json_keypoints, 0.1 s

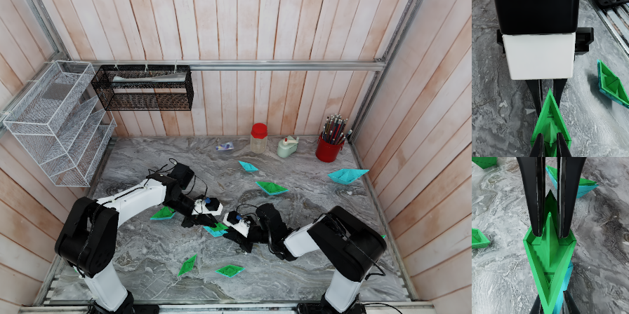R 242 4 53, 23 87 -44, 96 -27 -2, 17. L 252 49 107, -22 -73 -64, -96 27 2, 7. Camera -141 -28 901, 65 0 -76, -1 -100 -1
{"right": {"points": [213.6, -100.1, 105.7, 223.8, 8.9, 53.2, 259.4, -1.0, 52.7]}, "left": {"points": [278.3, 136.8, 184.1, 238.4, 52.5, 107.4, 264.9, 45.0, 106.8]}}

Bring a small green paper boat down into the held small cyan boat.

{"right": {"points": [213.6, -100.3, 105.5, 225.3, 8.2, 52.8, 257.7, -0.8, 52.3]}, "left": {"points": [279.3, 136.4, 175.2, 243.7, 52.0, 96.7, 267.6, 45.5, 96.7]}}
